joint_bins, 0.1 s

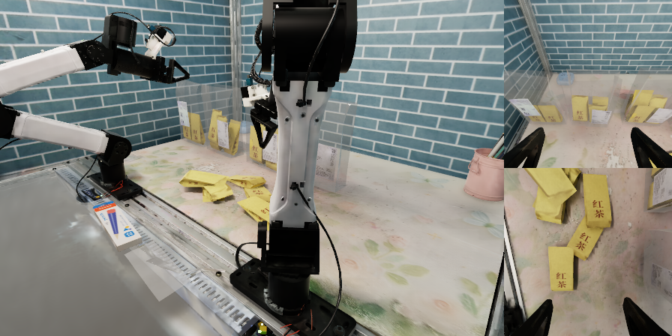R joints 39 84 78 -69 -8 -47, 217 -95 180, 9 26 -96, 99 -6 8, 71. L joints -3 26 41 -31 -3 -1, 235 301 292, 96 1 -27, 1 -100 0, 89. Camera -292 -502 377, 67 63 -39, 68 -73 0

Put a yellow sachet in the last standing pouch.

133 122 112 137 131 133 216 128 128 128 128 128 128 244
